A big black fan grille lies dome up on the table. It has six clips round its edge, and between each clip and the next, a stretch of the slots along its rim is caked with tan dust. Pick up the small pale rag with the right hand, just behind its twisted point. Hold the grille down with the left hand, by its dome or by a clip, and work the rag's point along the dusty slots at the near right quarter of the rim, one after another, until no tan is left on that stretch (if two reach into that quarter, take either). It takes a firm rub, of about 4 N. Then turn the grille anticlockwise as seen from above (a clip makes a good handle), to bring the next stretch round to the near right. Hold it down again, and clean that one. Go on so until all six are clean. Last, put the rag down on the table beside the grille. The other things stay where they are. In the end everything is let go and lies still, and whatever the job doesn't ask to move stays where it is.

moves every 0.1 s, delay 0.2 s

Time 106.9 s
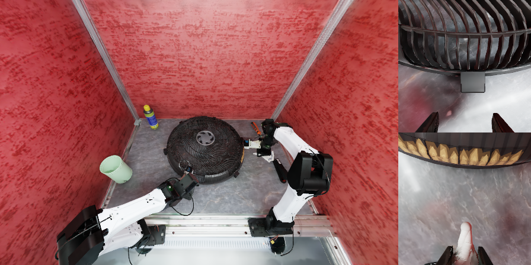C551 R594676350500600503526497596020 L487687306514588544595500469050

L502498502
L501499502
hold
hold
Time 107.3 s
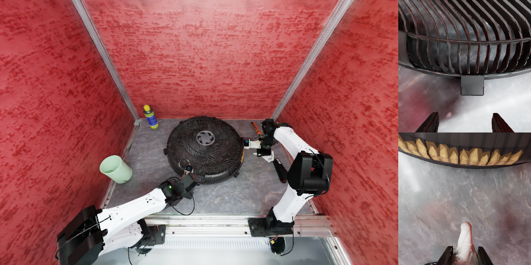C551 R594676350500600503526497596020 L487686306514588546595500470050

hold
R499500502 L493497501500503500500
R499501503500501500490 L485494502501506500500
R499502506499503500490 L472492505500512500500
R498503509499504500490 L462493506500518500500
R498504512499505500490 L452498508498524501500
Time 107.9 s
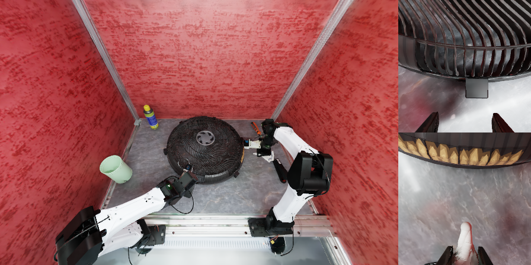C551 R594676350500600502527498596020 L484683309515587547595500469050

R497501513499505500490 L451502510497531502500
R497500513500505500490 L452503516497537501500
R496500512499505500490 L456503521497542500500
R495502511499505500490 L463500532499547498500
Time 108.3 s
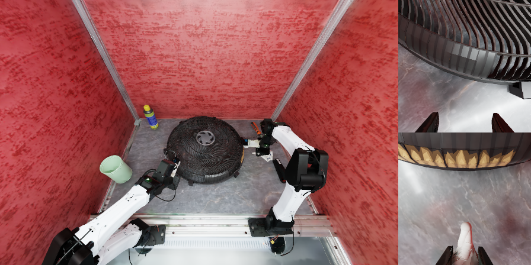C551 R595678354500600501531499595020 L463682318518588544591501459050

R494503511499504500490 L468496542502549496500
R492503511 L474496547503549495500
R491503511 L478497547503547494500
R491503511 L485499545503543493500
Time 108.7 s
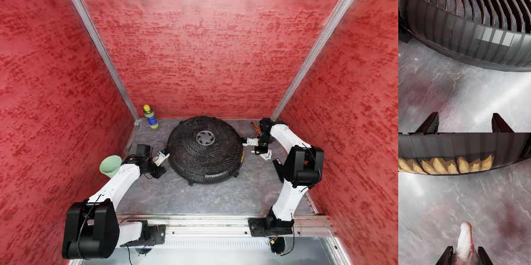C551 R594680357500600500535500594020 L446683335530590531573500432050

R491503511 L489500542501539493500
R491503512 L496502535500534493500
R491503513 L501504530498531493500
R492501510 L506506517497525492500
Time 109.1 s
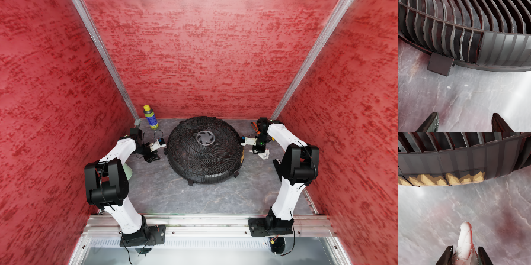C551 R592682359500600499535501594020 L437684357539589522544503410050

R494500508 L509507510496520492500
R496498506 L511505496495513491500
R496497506 L512501490495508492500
R496497506 L513499487495505492500
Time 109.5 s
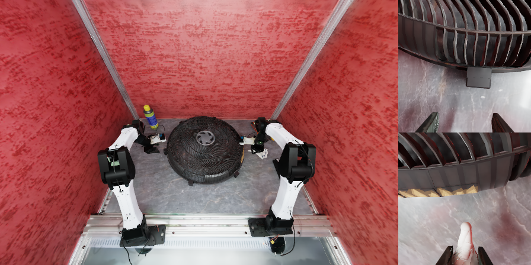C551 R591684360500600498536502593020 L436686366542589514526503403050

R496497506 L512499489496503492500
R497498505 L511499492497502492500
R498500502 L511499492498502492500
L510500494498502493500
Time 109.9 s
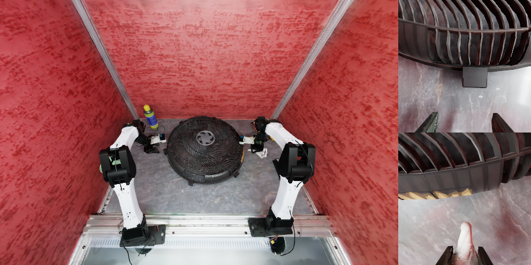C551 R591683362500600500535500594020 L437686365544589511523501403050

L507501495498501495500
L504502496498500497500
L502502498
L500502499
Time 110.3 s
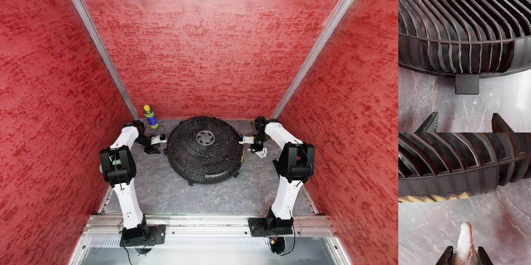C551 R591683362500600500536500593020 L439686363549587509522498402050

L500502499
L499502499
L499502499
L499502499
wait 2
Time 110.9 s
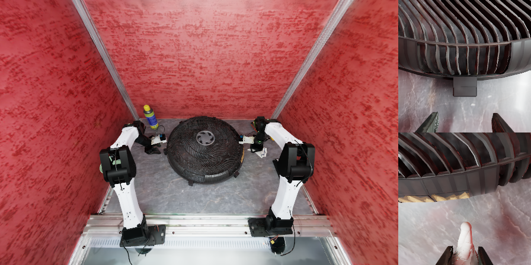C551 R591683362500600500536500593020 L439686363549587509522497402050

hold
hold
R499500500 L506511503
R498500500 L513522505
L513520505
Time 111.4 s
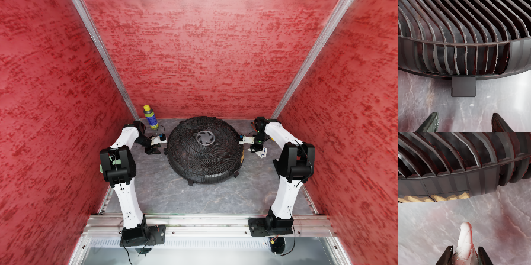C551 R591683362500600500536500593020 L439686363549587508522497402050

R497501500 L514521508
R496501501 L512518510503500501500
R496501501 L508514510503500501500
R495502501 L507513509
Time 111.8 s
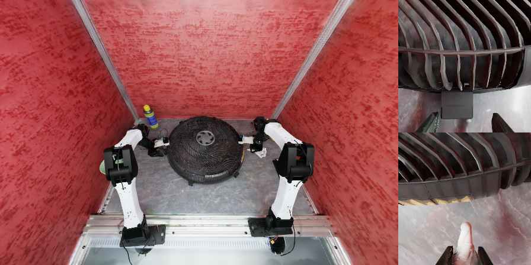C551 R590683362500600500535500594020 L443694362550587507521495402050

R495502501 L507511508
R494502501 L506507506502499501494
R493502502 L504505505502499501494
R496502502 L502502505502499501491
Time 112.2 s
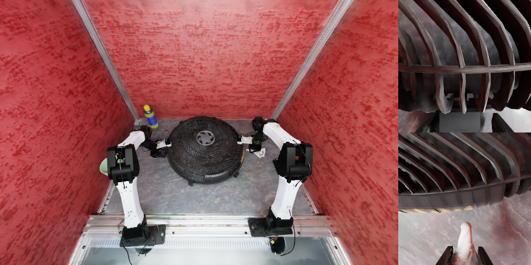C551 R588684362500600499535501594020 L445698363550587507521496402048

R498502502 L501501505502500501494
R500501502 L501499505
R501500502 L501499504
R501500502 L501499504
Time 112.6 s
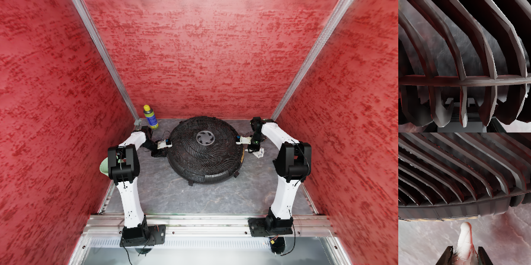C551 R586684362500600499535501594020 L445698363549587508522497402039

R501500502 L501499503
R501500502 L500499503501500500471
L499499502500500500471
L499499500499500500485
